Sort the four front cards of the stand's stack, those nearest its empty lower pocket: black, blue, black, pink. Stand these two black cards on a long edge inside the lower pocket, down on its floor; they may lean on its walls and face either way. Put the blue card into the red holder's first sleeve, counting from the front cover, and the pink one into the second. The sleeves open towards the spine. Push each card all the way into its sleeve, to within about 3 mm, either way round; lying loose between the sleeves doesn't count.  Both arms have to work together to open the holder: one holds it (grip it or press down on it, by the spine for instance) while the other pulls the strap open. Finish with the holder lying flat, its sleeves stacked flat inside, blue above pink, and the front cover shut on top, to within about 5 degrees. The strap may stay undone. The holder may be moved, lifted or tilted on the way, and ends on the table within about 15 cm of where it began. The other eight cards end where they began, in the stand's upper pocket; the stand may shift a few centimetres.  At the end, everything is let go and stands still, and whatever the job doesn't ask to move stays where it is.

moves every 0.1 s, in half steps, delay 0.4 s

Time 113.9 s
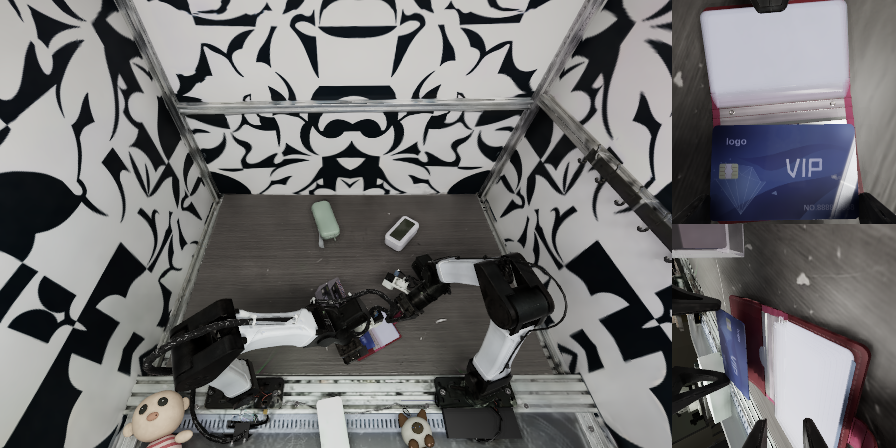C551 R538717330427559465552581528020 L513717318539591516538500408085

R495512497494500499500 L502514502
R495512495494500499500 L502514502
R497512496493500497500 L509506505
R498510498 L515502508
R500508500 L515498508
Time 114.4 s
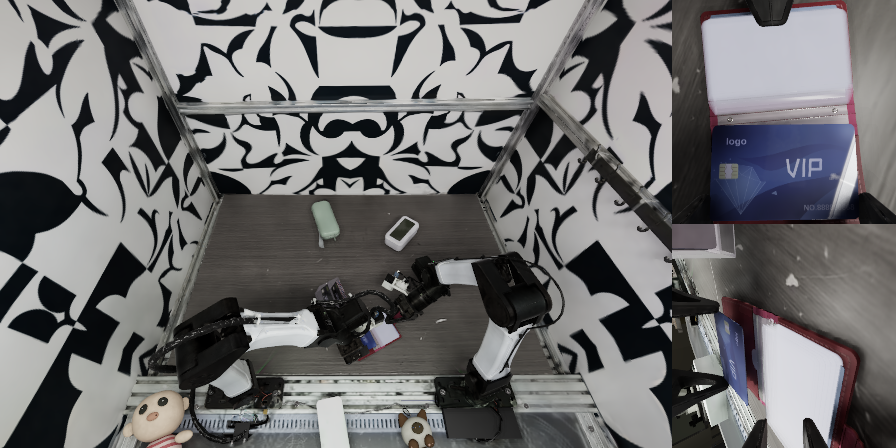C551 R538719330427559466552581528020 L514719318539591516538500408085

R502506502 L513496506
R505506503 L509496505
R505506503 L507498503
R502504502 L507498503
R502504502 L507498503
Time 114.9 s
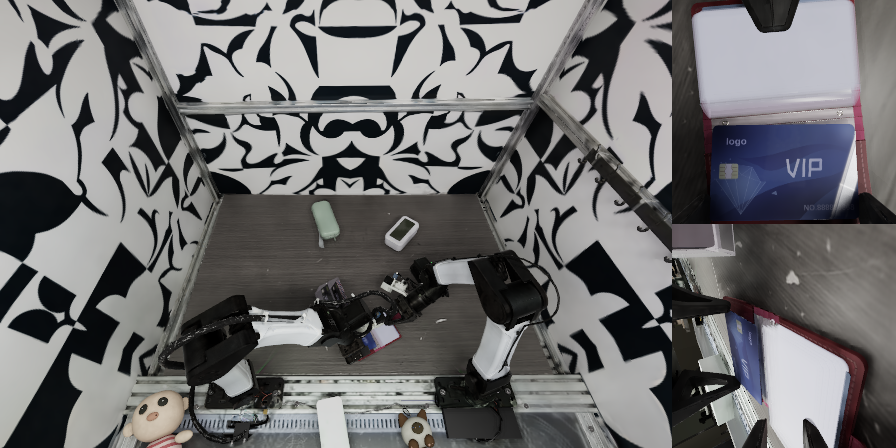C551 R537719329426557464551582525020 L515720319537591516538500408085

R503504504
R502504502
R502504502
R502504502
R502504502
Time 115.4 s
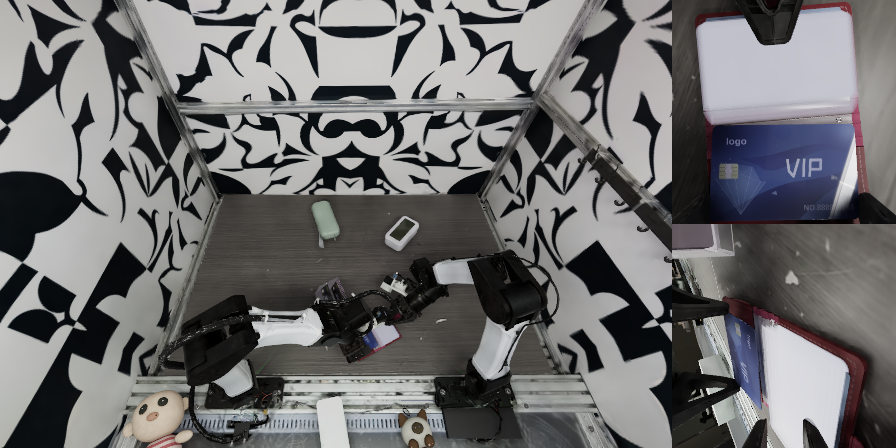C551 R537719329426557464551582524020 L516720319539591516538500408085

R502504502
R502504502
R502504502
R502504502
R502504502
R502504502
R502504502
R502504502
R502504502
R502504502
R502504502
R502504502 L500502502
R502504502 L505504505
R502504502 L505502503
R502504502 L507498503
R502504502 L509492505
R502504502 L509492505
R502504502 L509492505
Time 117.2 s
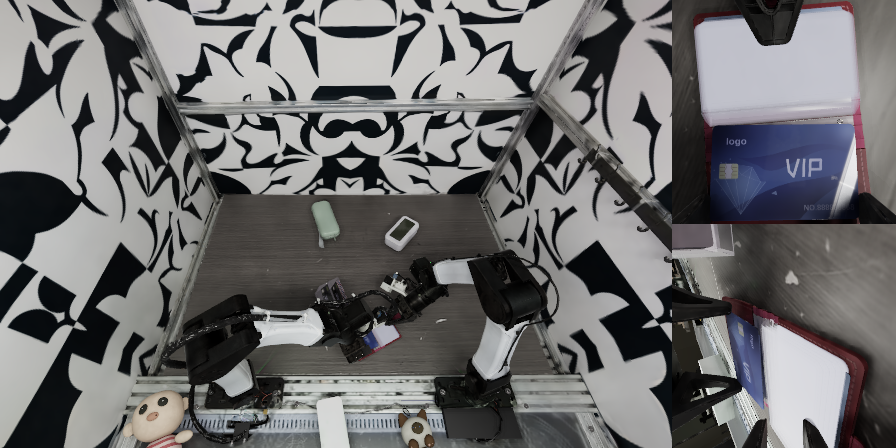C551 R537720329426557463551582524020 L516721319538591516538500408085

R502504502 L509492505
R502504502 L509492505
R502504502 L507492503
R502504502 L504496501
R502504502
R502504502
R502504502 L504498501
R502504502 L507496503
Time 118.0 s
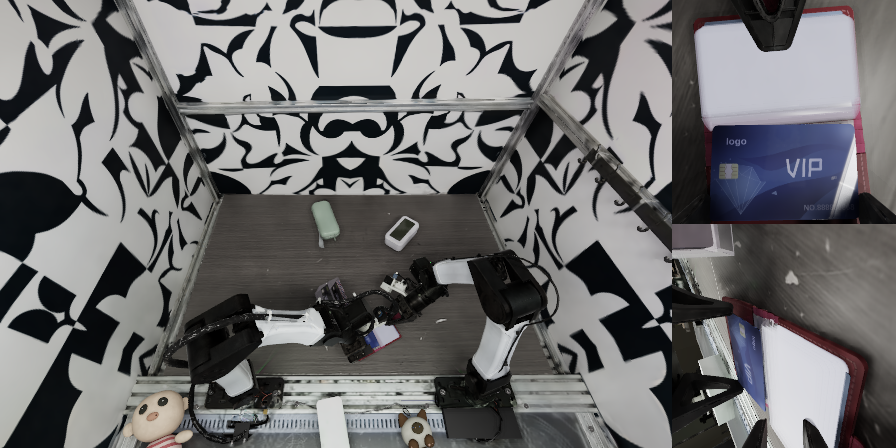C551 R537720329426557463551582524020 L516720319539591516538500408085

R502504502 L505498503
R502504502
R502504502 L498504498
R502504502 L496504499
R502504502 L496504499
R502504502 L496504499
R502504502 L496504499
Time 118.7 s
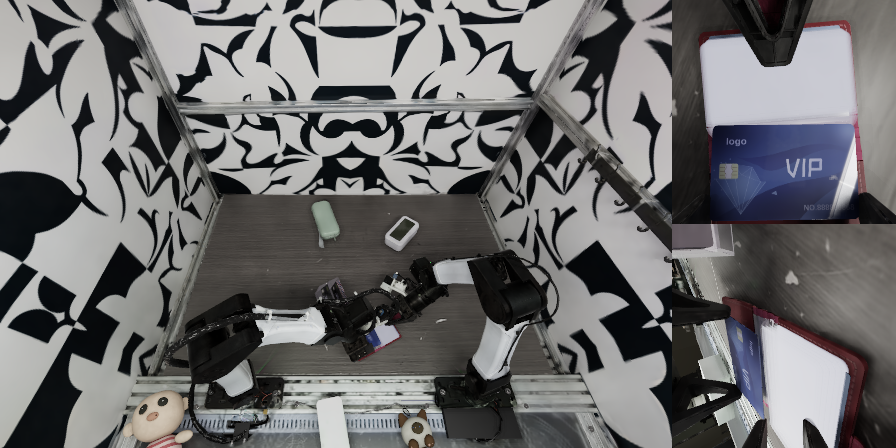C551 R537720329426557463551582524020 L518720320540590517538500408085

R502504502 L498502498
R502504502 L498502498
R502504502
R502504502
R502504502
R502504502
R502504502
R502504502 L498502498
R502504502 L496504499
R502504502 L498504498
R502504502 L498504498
R502504502 L498504498
R502504502 L498502498
R502504502 L498502498
R502504502 L496502499
R502504502 L496502501
R502504502
R502504502 L498502498
R502504502 L498502498
R502504502 L498502498
R502504502
R502504502
R502504502
R502504502 L496502499
R502504502
R502504502
R502504502
R502504502
R502504502
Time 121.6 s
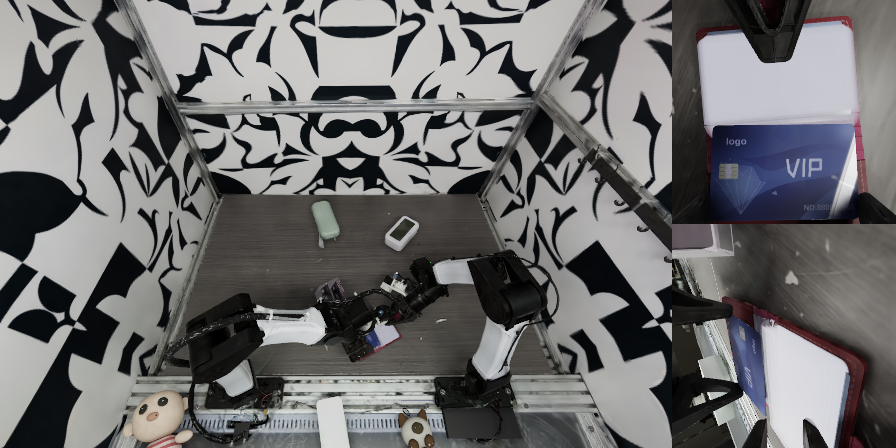C551 R537720329426557463551582524020 L517720320540590517538500408085

R502504502
R502504502
R502504502 L502500502
R502504502 L507500503
R502504502 L511500506498500502500
R502504502 L515500508
R502504502 L515500508
R502504502 L515500508
R502504502 L513500506
R502504502 L513500506
R502504502 L513500506
R502504502 L513500506
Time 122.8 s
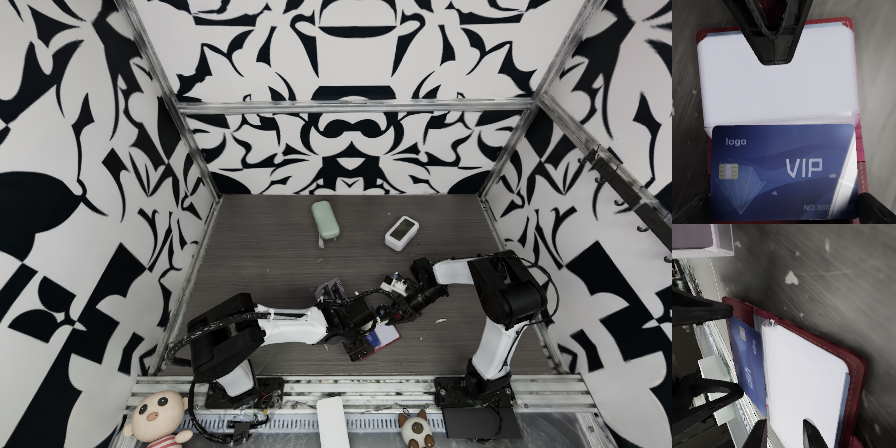C551 R537720329426557463551582524020 L518720320539591517538500408085

R502504502 L511500504
R502504502 L505500503
R502504502
R502504502
R502504502
R502504502 L496500499
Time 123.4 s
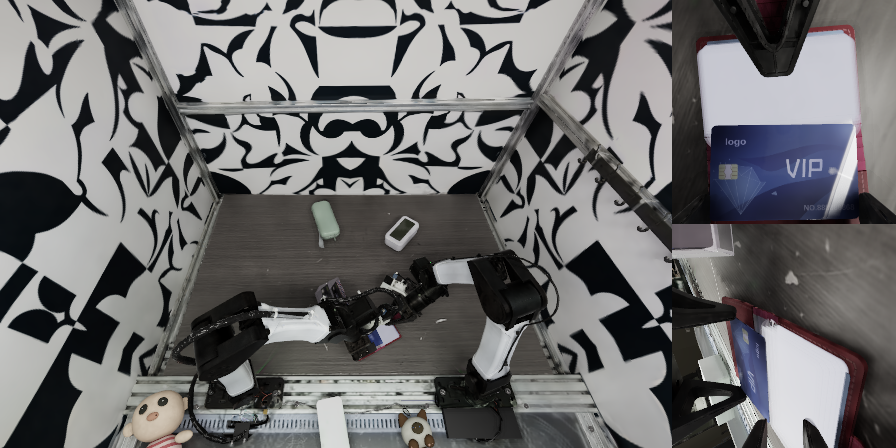C551 R537720329426557463551582524020 L519720321539591516538500408085

R502504502 L492500497
R502504502 L485500496498500500500
R502504502 L481500493
R502504502 L481500493498500502500
R502504502 L481500493499498504500
R502504502 L481500493497498507500
R502504502 L481502493497498507500
R502504502 L481502493497498507500
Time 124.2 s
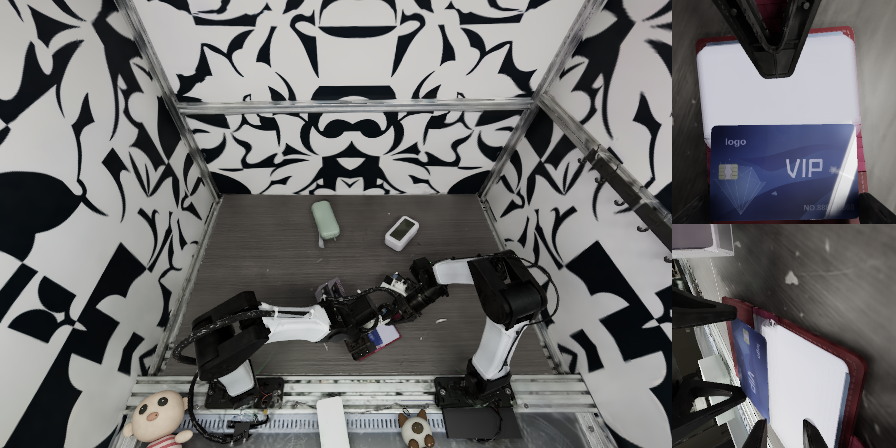C551 R537720329426557463551582524020 L519720321539591516538500408085

R502504502 L481502493497498507500
R502504502 L483502492497498507500
R502504502 L483502492497498507500
R502504502 L487502496
R502504502 L493500497
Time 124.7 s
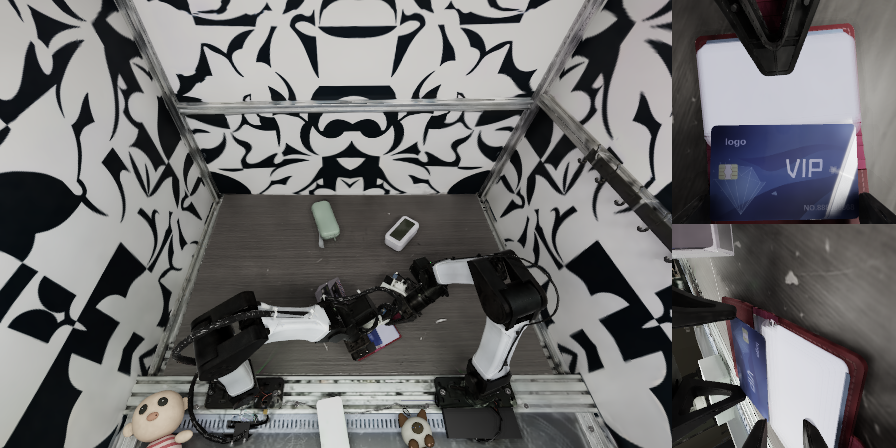C551 R537720329426557463551582524020 L519720321538591516538500407085

R502504502 L505496503
R502504502 L511492506505500493500
R502504502 L513490508505500491500
R502504502 L513492506505500491500
R502504502 L513492506503500492500
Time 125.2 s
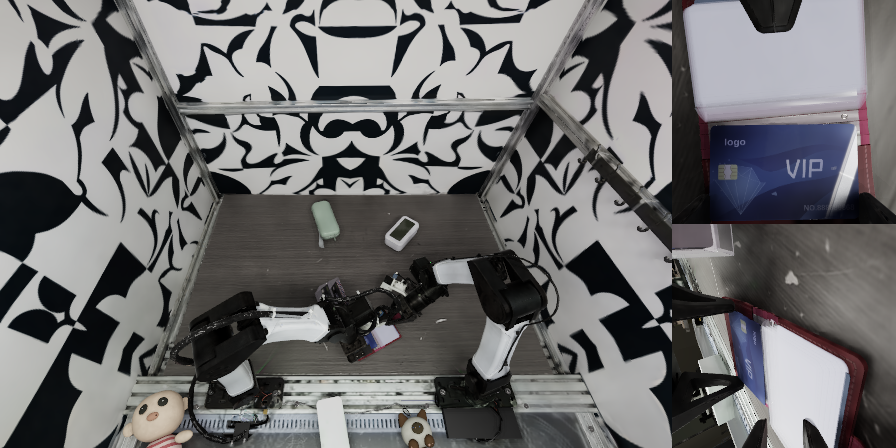C551 R537720329426557463551582524020 L515721319533594513538499408085

R502504502 L511492504503500493500
R502504502 L507494503
R502504502 L504496501
R502504502
R502504502
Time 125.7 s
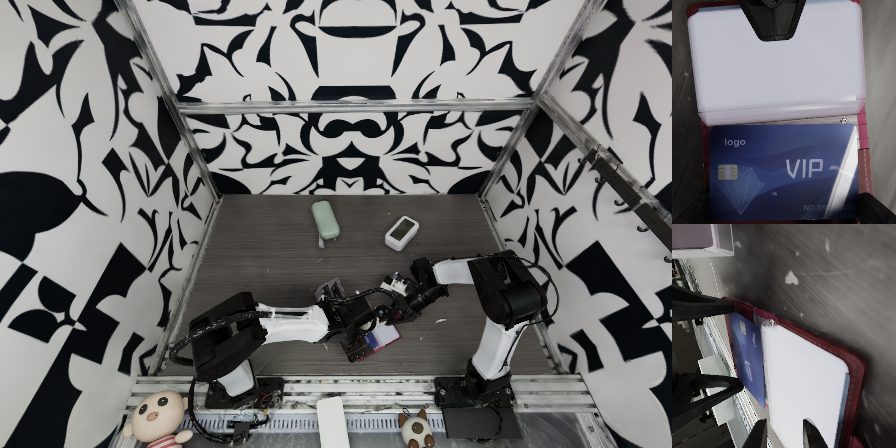C551 R537720329426557463551582524020 L516721319535593514539499408085

R502504502
R502504502
R502504502
R502504502
R502504502 L498502500499502504500
R502504502 L500502502497502507500
R502504502 L502502502497502507500
R502504502 L505500505499500506500
R502504502 L505502505
R502504502 L505504503
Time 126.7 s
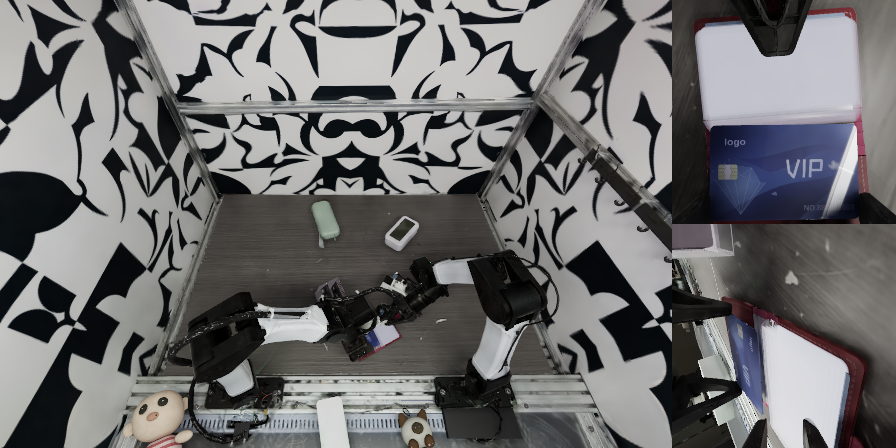C551 R537720329426557463551582524020 L517720320536592515539499408085

R502504502 L505504503
R502504502 L505502503
R502504502 L505502503
R502504502
R502504502
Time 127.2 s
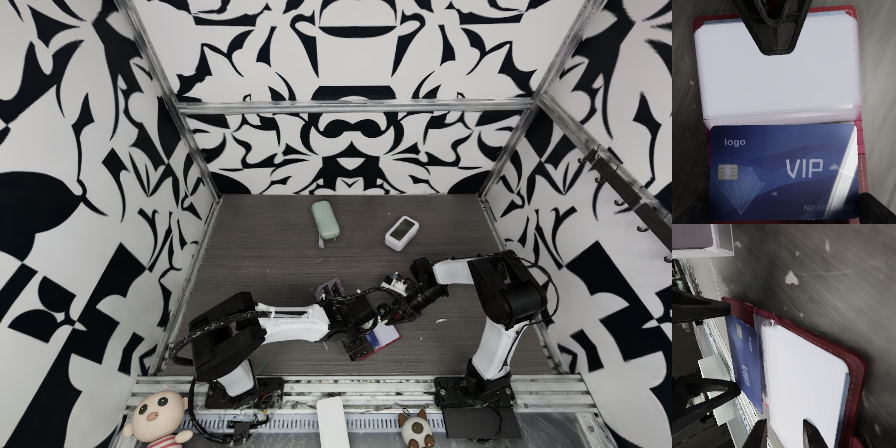C551 R537720329426557463551582524020 L517720320535593514539499408085

R502504502
R502504502
R502504502
R502504502 L505498503
R502504502 L509498505
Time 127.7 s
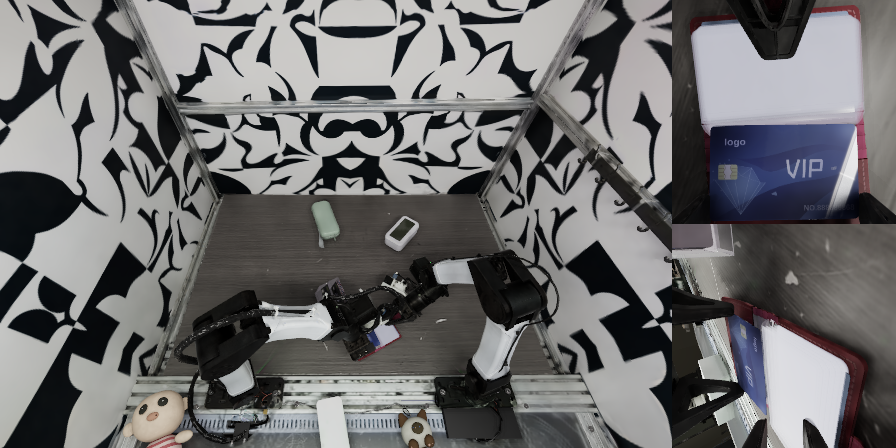C551 R537720329426557463551582524020 L517720320534593513539499408085

R502504502 L511498506
R502504502 L511498506
R502504502 L509498505
R502504502 L507498505
R502504502 L507498505
R502504502 L507498503
R502504502 L507498503
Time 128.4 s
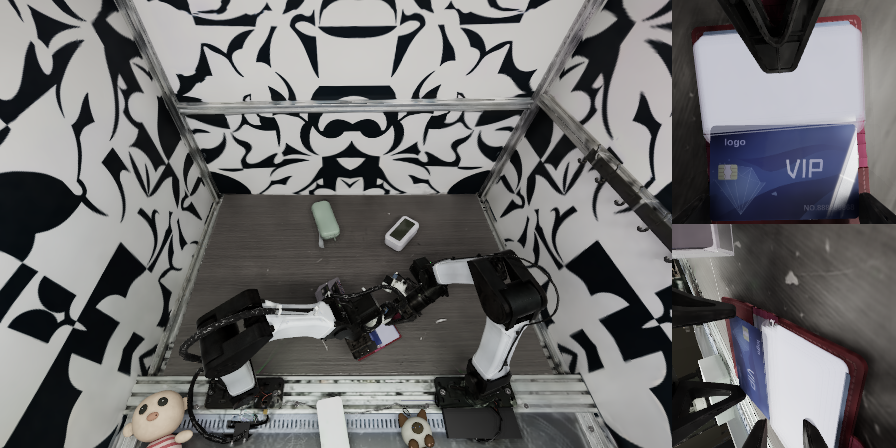C551 R537720329426557463551582524020 L519720321533593513539499408085

R502504502 L507498503
R502504502 L507498503
R502504502 L505500503
R502504502 L505498503
R502504502 L505498503
R502504502 L505498503
R502504502 L505498503
R502504502 L505498503
R502504502 L505498503
R502504502 L505498503
R502504502 L505498503
R502504502 L505498503
R502504502 L505498503
R502504502 L504498501
R502504502 L504498501
R502504502
R502504502
R502504502
R502504502 L508500503500498498500
R502504502 L513500504501496496500
R502504502 L517500506503494493500
R502504502 L519500505503490492500
R502504500 L523502505504490487500
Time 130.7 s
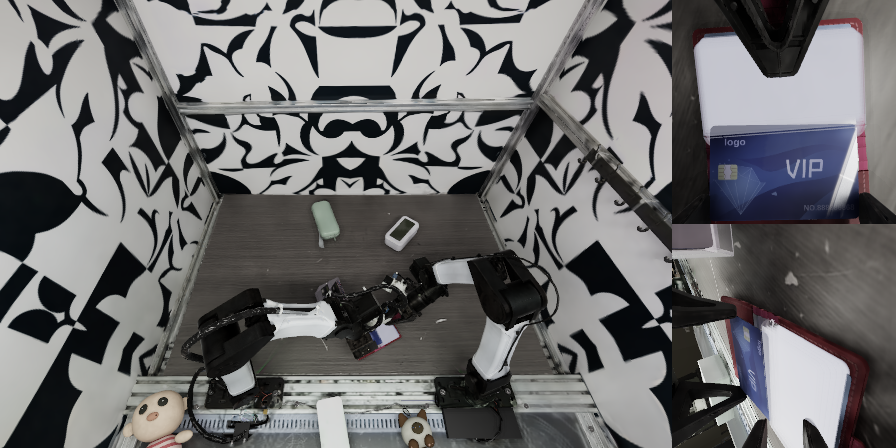C551 R537720329426557464551582524020 L519720321533593513539500408085

R502504500 L523502505506488485500
R502504500 L525502506506490485500
R502504498 L525500508504490487500
R502504498 L524498509504492489500
R502504498 L521498507503494492500
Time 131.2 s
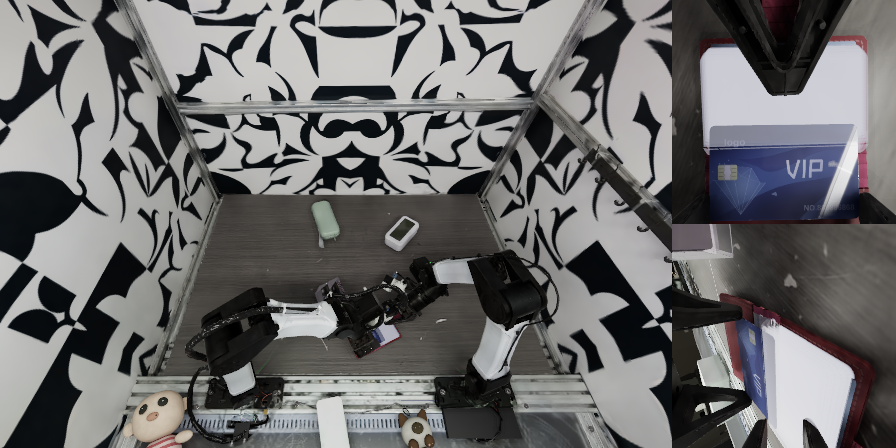C551 R537720329427557464552582525020 L521721323536592516541500409085

R502504498 L515498506501494496500
R502504498 L515498504501494496500
R502504498 L510496502
R502504498 L510496502
R502504498 L510496502
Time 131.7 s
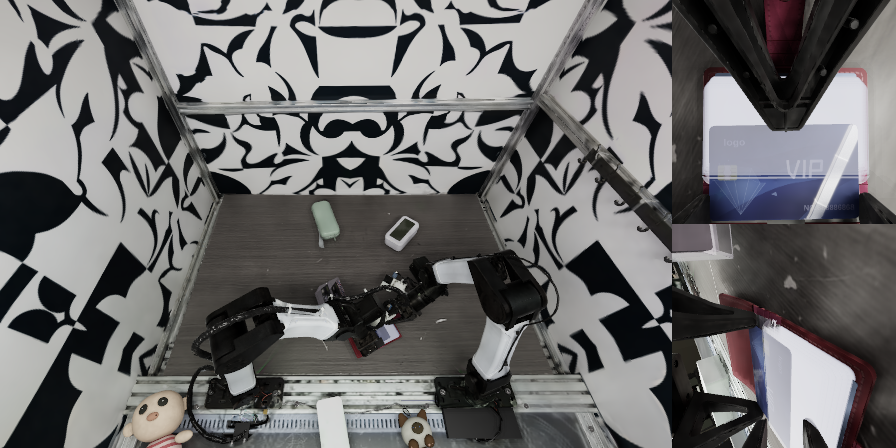C551 R537720329427558464552582525020 L525722324541589519543500410085

R502504498 L508496503
R502504498 L508496503
R502504498 L508496501
R504504497 L508496501
R502504498 L508496501
R502504498 L506496501
R502504498 L506496501
R501504496 L504496501
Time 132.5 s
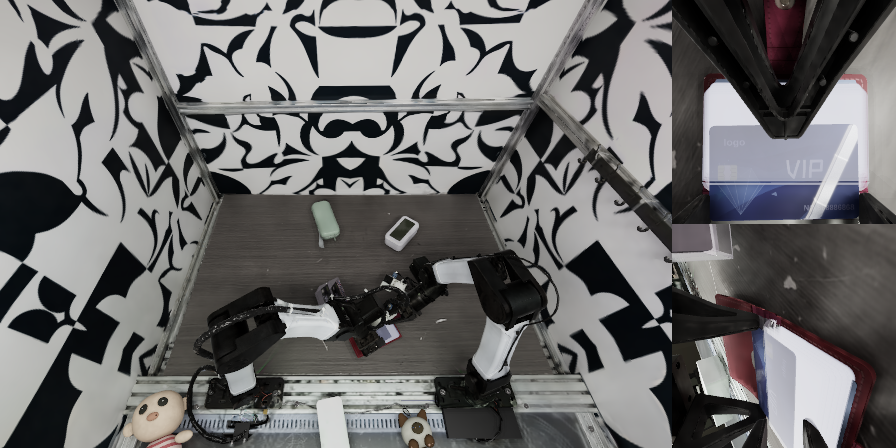C551 R537720329427558464552582525020 L526722325542589520543500410085

R502504498 L502496502
R503504495 L498498498
R501504496 L496498499
R501504496 L496498499
R502480498 L496498499
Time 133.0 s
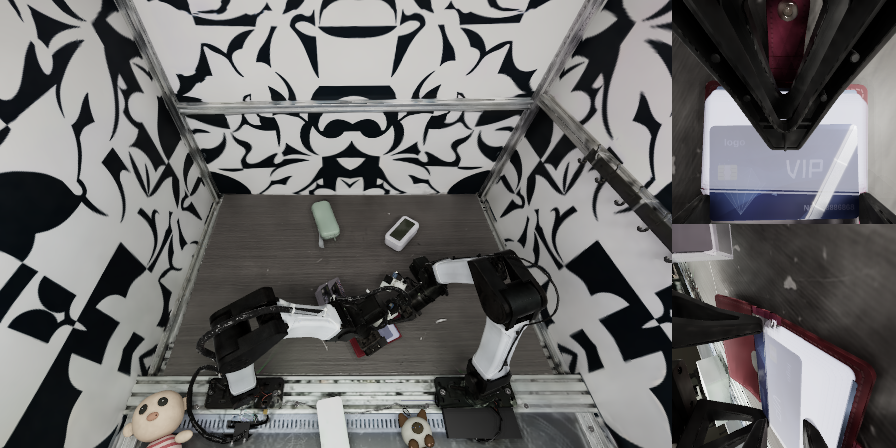C551 R537720329427558464552582525020 L527722325542588521545499411085

R500456498 L496498499
R500438498 L496498499
R499424496 L496498499
R499430510496494511500 L493500495
R499446518490488516500 L491502495
R498460516488488518500 L491502495
R503472508487488518500 L491502495500502498500
R504468499487490518500 L491504493503502493500
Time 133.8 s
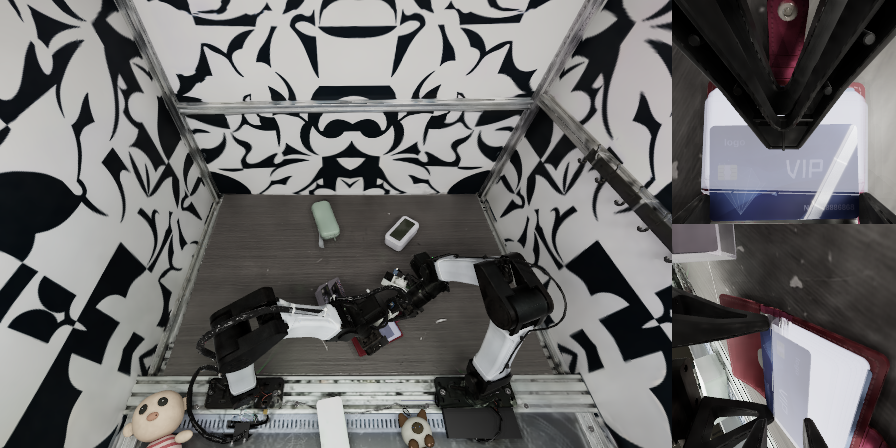C551 R538716331430562464555578528020 L528721325544587522546499411085

R501466506489490520500 L491506493505502491500
R499466506488492518500 L491512491504502489500
R499466504488494518500 L493512495504502489500
R498466498490498516500 L495510497507502481500
R495466495490500514500 L498506498512502472500
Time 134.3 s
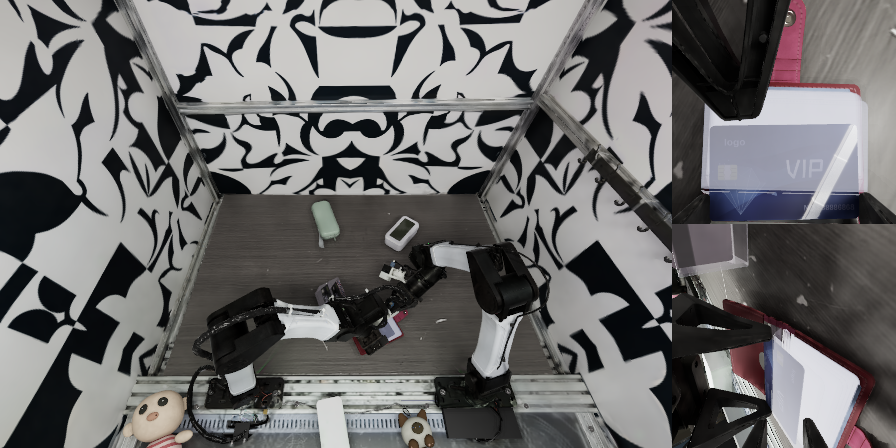C551 R539714336432559457550581531020 L528720325546586523546499411085

R495466493492504513500 L497506496515502465500
R493468495492504511500 L502504498517502463500
R493470495492506511500 L504502497517502463500
R493470495492506511500 L502502498516502461500
R492472497494506511500 L504502497516502461500
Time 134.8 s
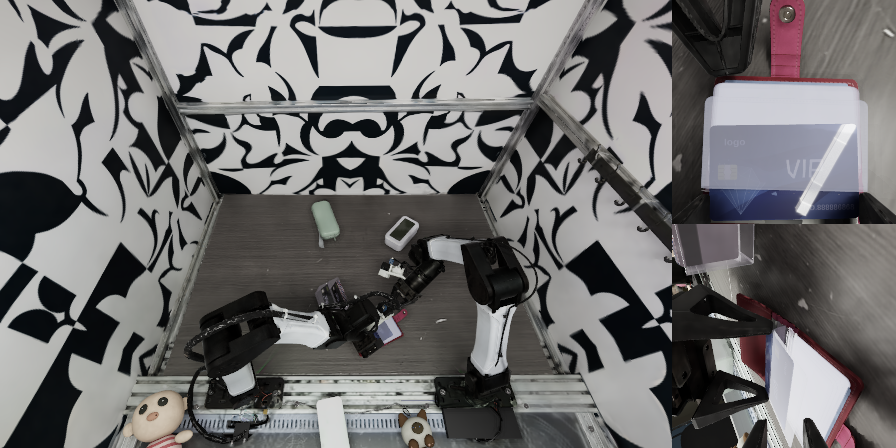C551 R540714338433556452546583532020 L526721325555579527546499411085

R492476499496506511500 L506500499518502459500
R492480501497504508500 L506498499514502470500
R494486503 L502498498507502481500
R497490505 L500498498504502489500
R498496502 L497502496501502494500
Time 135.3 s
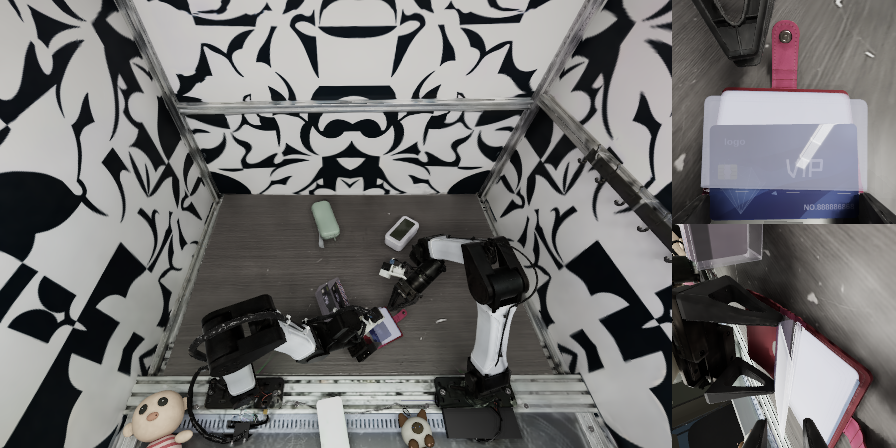C551 R540712337431553451544585529020 L526721324570562534545498411085

L493510495
L489518494
L489518494
L493512497
L498504498
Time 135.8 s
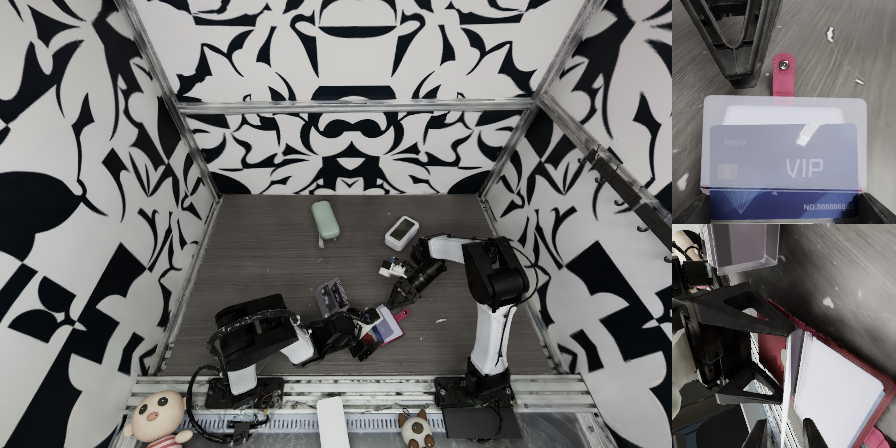C551 R539710337429550451542587527020 L528719325577552537545498410085

hold
hold
hold
R502508502
R504514501
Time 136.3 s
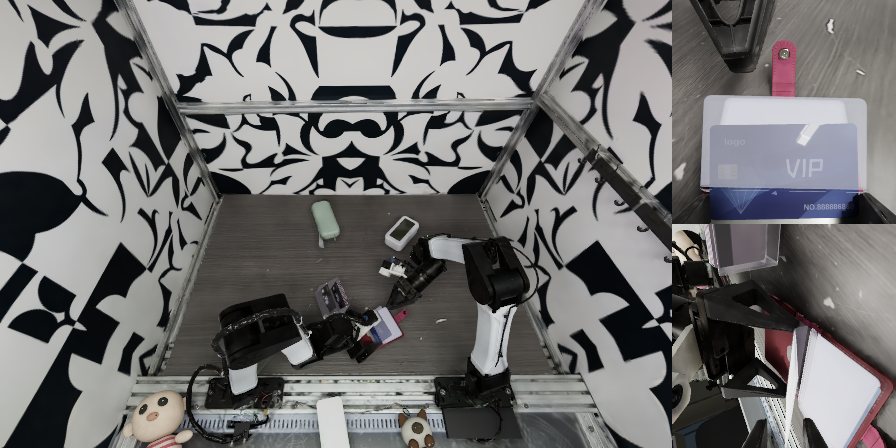C551 R539710337429550451542587528020 L526721324577552537544498410085

R504518501
R504522501
R504528499
R506530497
R505528495
R505526495
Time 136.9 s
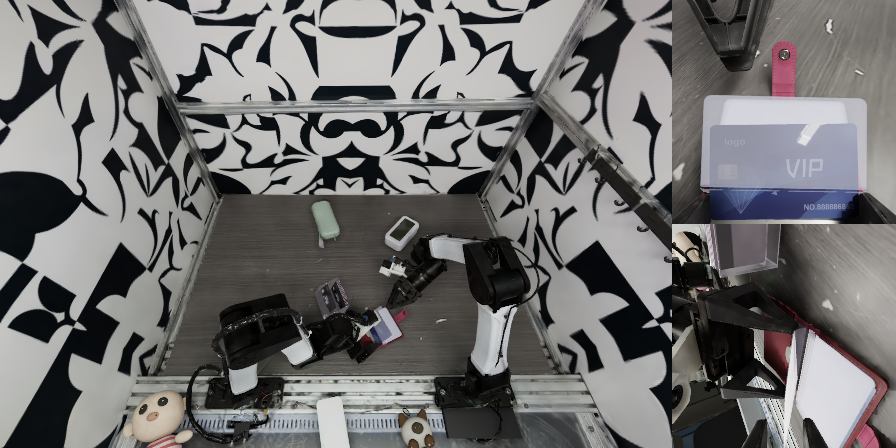C551 R539710338428550452542586528020 L526721324577552536544497410085

R505524493495498497500
R505524493493498497500
R505522493495498497500
R503514495
R502506498
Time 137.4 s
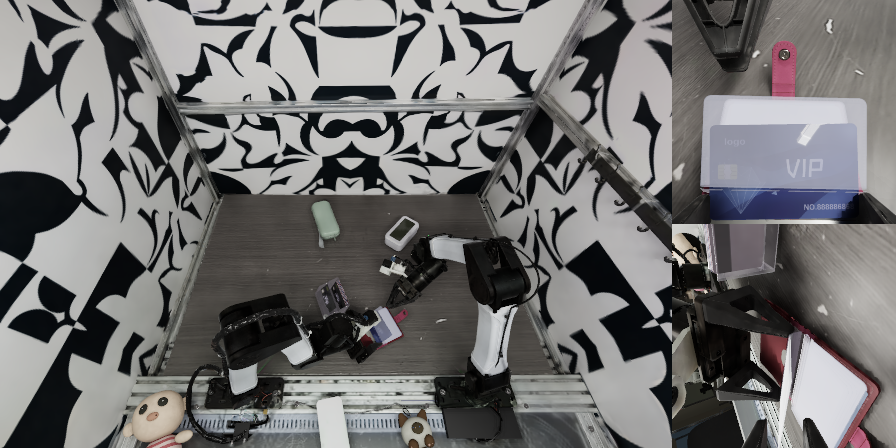C551 R539711338428551453541586530020 L526721324577552536544497410085

hold
hold
hold
R493498497
R487498494
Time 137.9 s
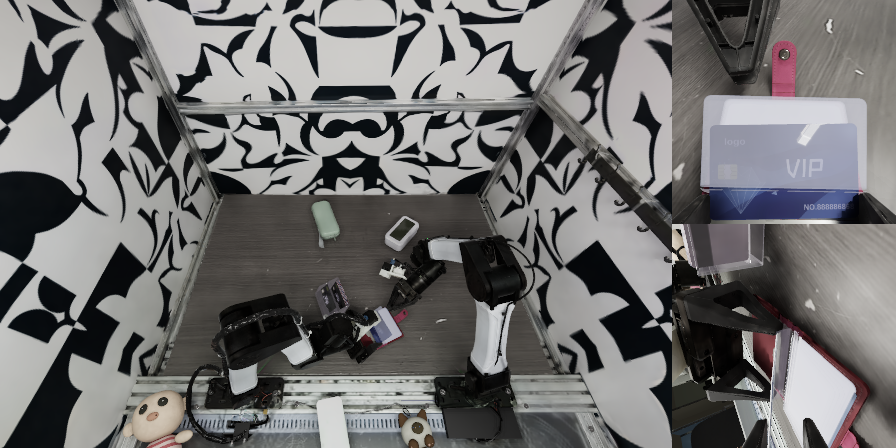C551 R540714338429551452542586529020 L526721324577552536544497410085

R482496490
R478494489498498500500
R479492493
R481492497
R486498502
R490504503
R490510501 L505500503496500511500
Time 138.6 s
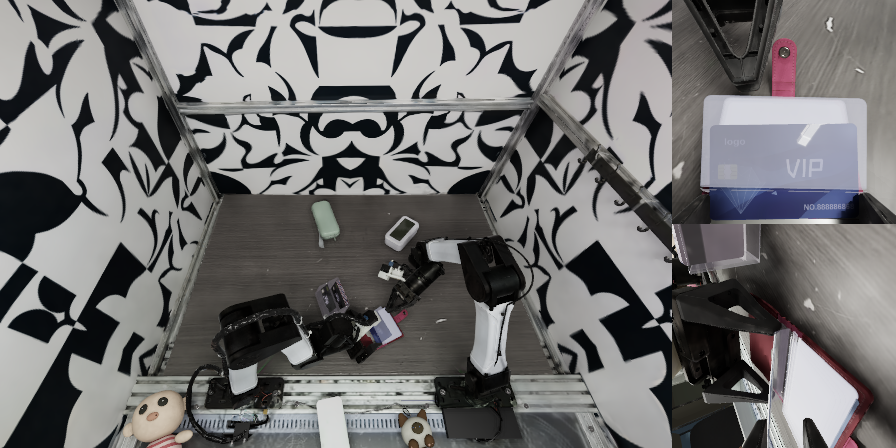C551 R539715336430551450542586529020 L526721324577553536544497410085

R492516499 L509500505491500520500
R494520499 L513496508488500528500
R494520499 L511498506485500533500
R494512499 L509500505483500535500
R494504499 L507500503483500537500
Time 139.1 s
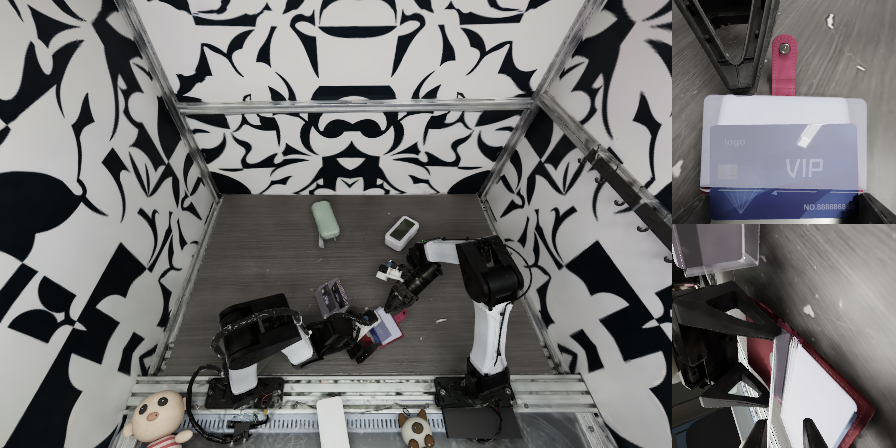C551 R538716337430552451542585530020 L527722324576555536544497410085

R494500499 L500502500488500528500
R494500499 L493500497492500517500
R493498497 L489500496495500509514
R493498497 L496494499499502504507
R495498497 L500492500500502502505
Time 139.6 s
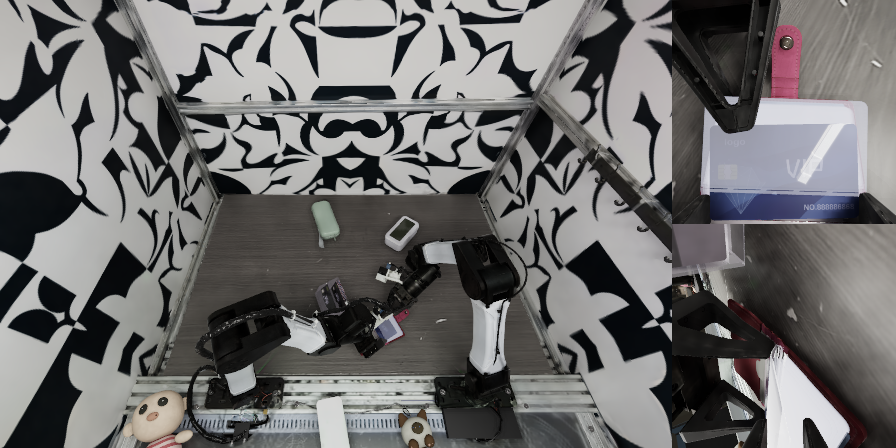C551 R538719337430552451542585530020 L530721326564571530545498411085

R496498499 L500492500
R496498499 L500492500
R496498499 L502492502
L505492503
L507492503
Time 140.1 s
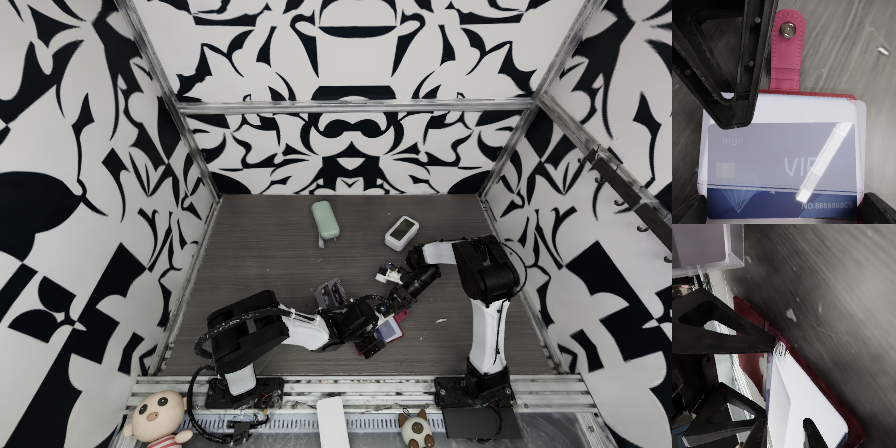C551 R537719336430552451542586530020 L529722326560575528545498411090

L504478501
L502464500
L500454498
L498454498
L497474492490486503500
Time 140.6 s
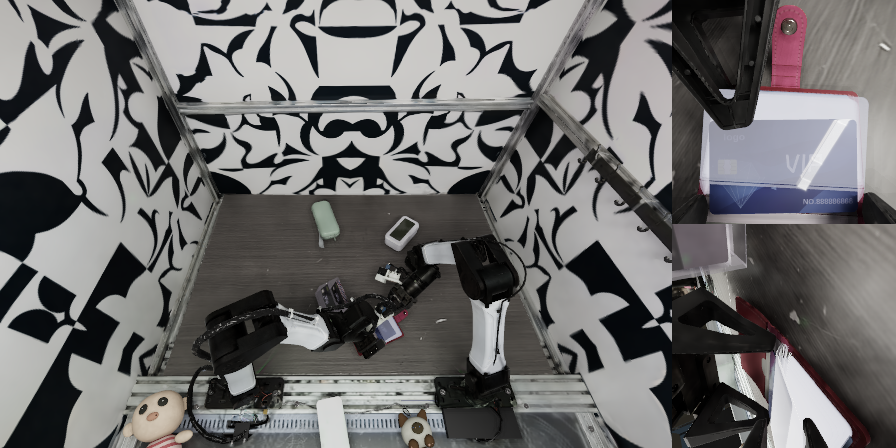C551 R537719336429551451542586529020 L529722326559576528545498411090

L497492490482474505500
L500502486475462506500
L498506484473456506500
L500508484471452506500
L498512488471450508500
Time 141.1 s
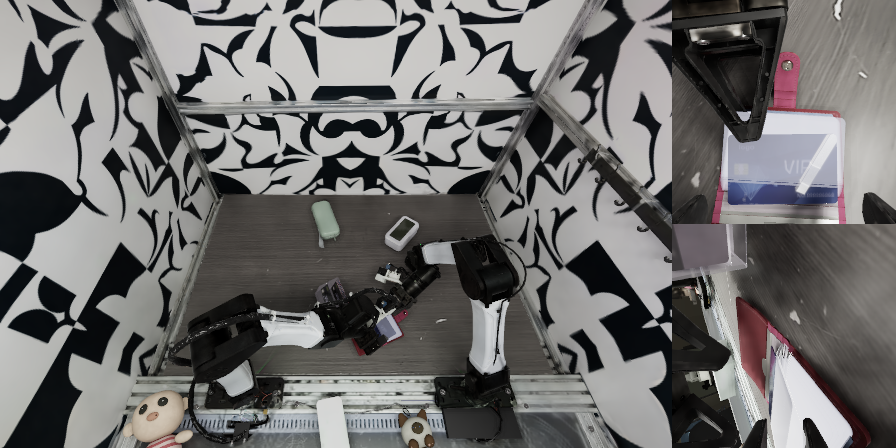C551 R537719336429551451542586529020 L529713326560574529547496412090

L497520490469448511500
L497528490470448513500
L494532489470448513500
L494532489470448513500
L493530491470448513500
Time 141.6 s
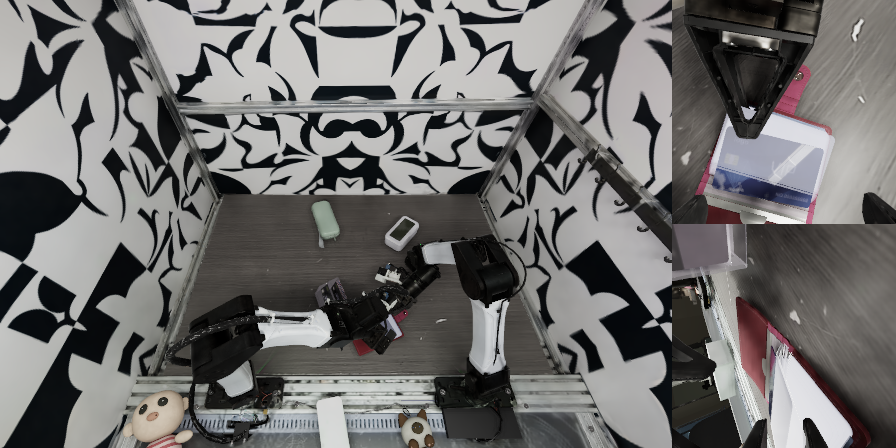C551 R537719336429551451542586529020 L532709325553579531566484427090

L495530493470448513500
L495532491470450513500
L492534489470450513500
L492534487470450515500
L494534487470450515500
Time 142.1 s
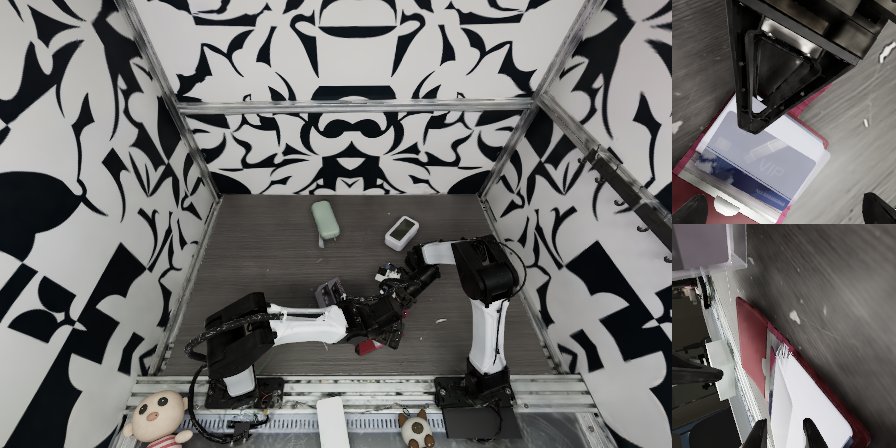C551 R537719336429551451542586529020 L534710324543586529584474453090

L496532486470452515500
L493534483468452513500
L491536483468452515500
L489536483466452515500
L491536483466452515500
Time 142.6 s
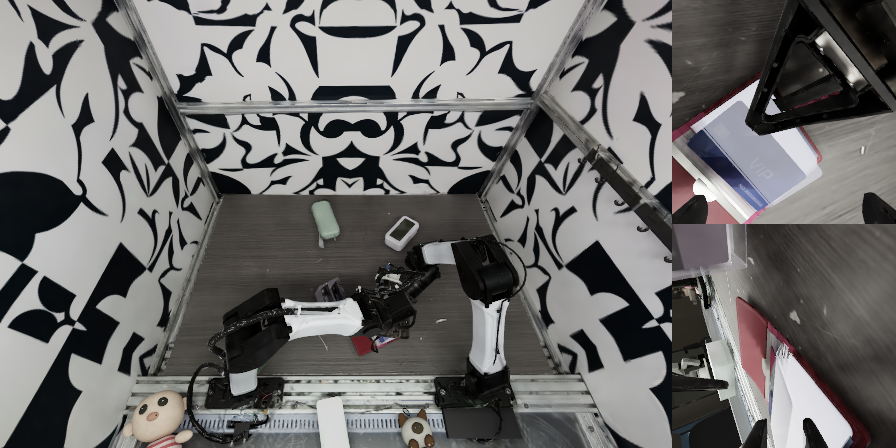C551 R537719336429551451542586529020 L536710325533591526594471484090

L489536483466450515500
L488536486466450515500
L488536488466448515500
L484536486474462516500
L480534487482476515500
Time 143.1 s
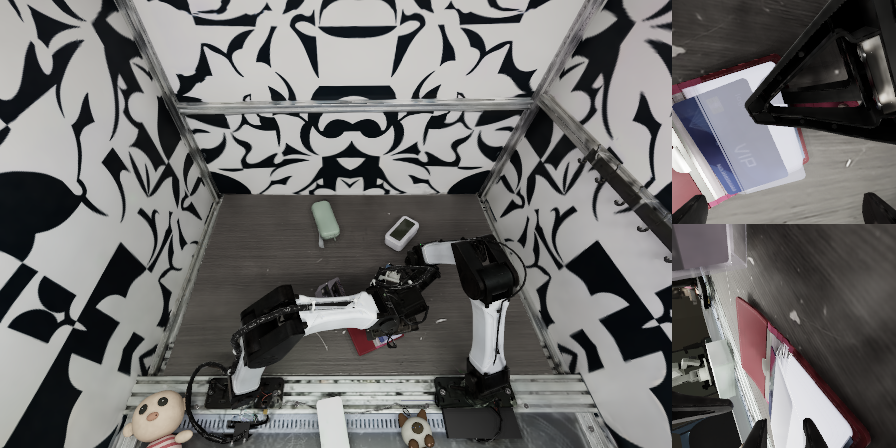C551 R537719336429551451542586529020 L540710323526595517595472514090

L478534485488486514500
L478532489492492513500
L480532491494494513500
L483532492494496513500
L485528492496496511500
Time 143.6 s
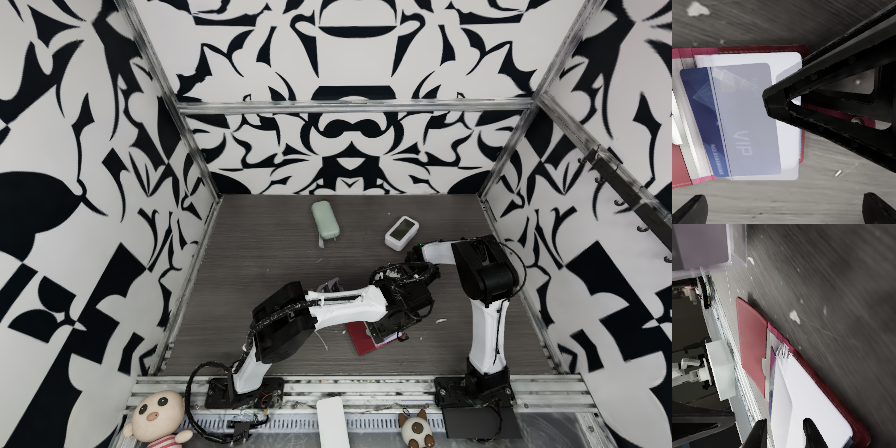C551 R537719336429551451542586529020 L541711323522597509589476538090

L489520496497498508500
L493508497
L498502498
hold
hold
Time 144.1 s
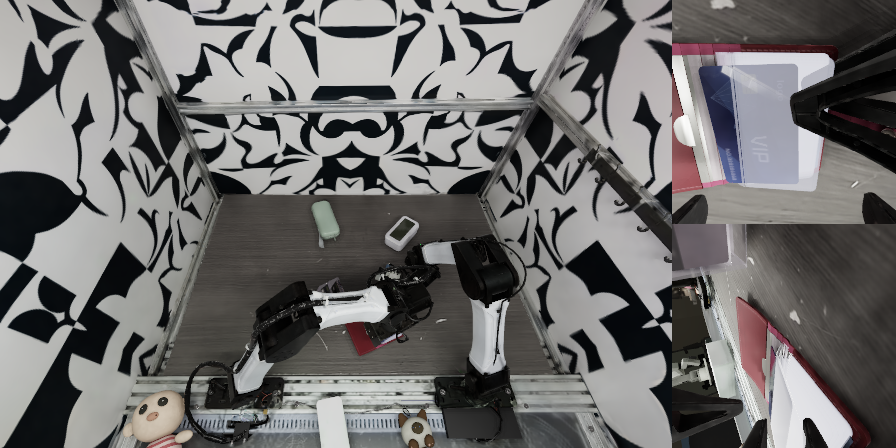C551 R537719336429551451542586529020 L539714322517598507589482542090

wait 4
L501510504500504500495
R500502500 L499518508500508500495
L499522508502510500495
R500504500 L501522508502508498500
L499524506500506498500
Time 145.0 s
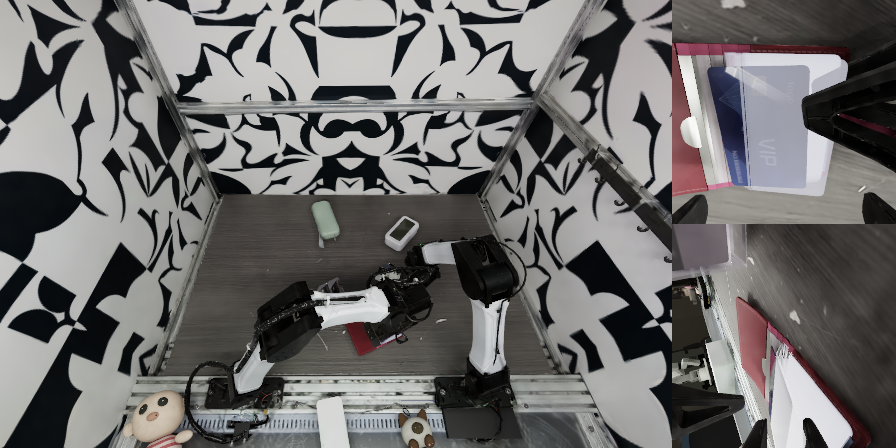C551 R537719336429551451542586529020 L538715321515599506589484542090

R500504500 L497524505
L495528505
L494528503
L494524501
L494518501
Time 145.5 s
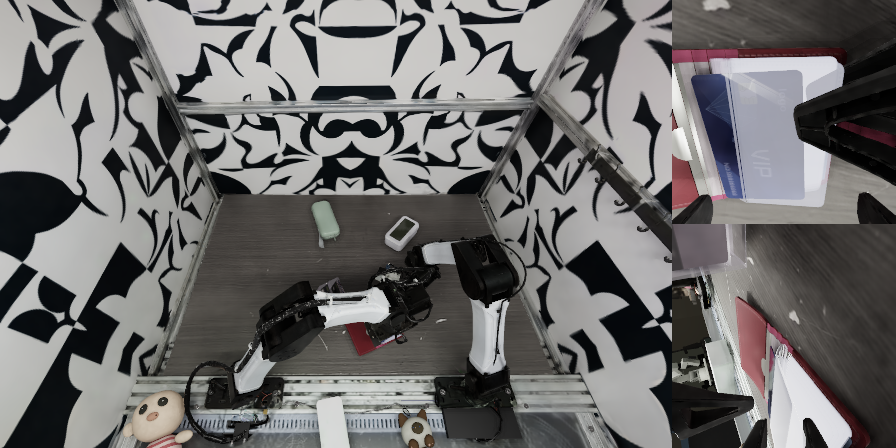C551 R537719336429551451542586529020 L539717322516599507590483539084

L496512501
L496510501
L494510501
L494508501
L498504500
